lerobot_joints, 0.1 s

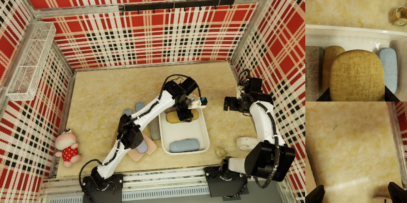R joints -18 77 64 -54 -1 -5, 297 -390 167, 39 -9 -92, -22 -98 0, 92. L joints -53 139 143 -78 18 31, 272 -143 154, -11 -39 -91, -99 -3 13, 61. Camera -115 46 977, 51 -2 -86, -7 -100 -2
{"right_j1.pos": -17.6, "right_j2.pos": 76.7, "right_j3.pos": 63.9, "right_j4.pos": -53.8, "right_j5.pos": -1.5, "right_j6.pos": -4.7, "right_grip.pos": 100, "left_j1.pos": -53.2, "left_j2.pos": 138.7, "left_j3.pos": 142.5, "left_j4.pos": -78.1, "left_j5.pos": 17.8, "left_j6.pos": 31.0, "left_grip.pos": 66}

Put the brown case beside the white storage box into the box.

{"right_j1.pos": -17.6, "right_j2.pos": 76.7, "right_j3.pos": 63.9, "right_j4.pos": -53.8, "right_j5.pos": -1.5, "right_j6.pos": -4.7, "right_grip.pos": 100, "left_j1.pos": -53.4, "left_j2.pos": 141.8, "left_j3.pos": 143.8, "left_j4.pos": -80.0, "left_j5.pos": 20.3, "left_j6.pos": 31.5, "left_grip.pos": 21}
